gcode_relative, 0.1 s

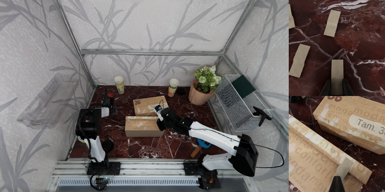R 257 -43 162, 55 39 -73, 58 -81 0, 0. L 431 331 14, 56 11 -82, 19 -98 -1, 16. Camera -139 61 879, 65 -1 -76, 0 -100 1

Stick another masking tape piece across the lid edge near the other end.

T2 G91 G1 X0.8 Y0.1 Z12.5 A0.0 B0.0 C0.0 S12.0
